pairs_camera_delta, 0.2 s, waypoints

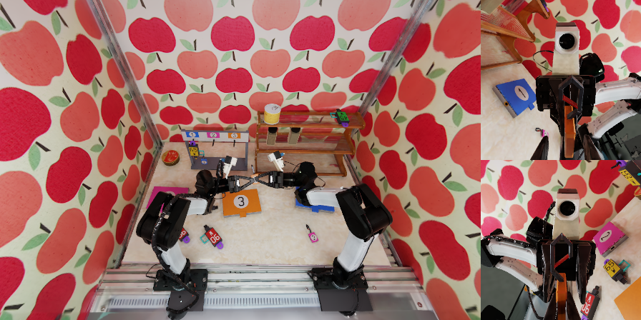R 71 76 791, -100 -3 -6, -6 6 100, 7. L 41 85 795, 99 -16 4, 3 -7 -100, 30. Camera 889, 0 -64 -77

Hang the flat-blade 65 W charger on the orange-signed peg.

R: position x=+0 y=+1 z=+2 rotation rx=-0.3 ry=+0.5 rz=+0.6 grip=-7 | L: position x=-21 y=+2 z=-1 rotation rx=+0.3 ry=-0.4 rz=-0.6 grip=+1
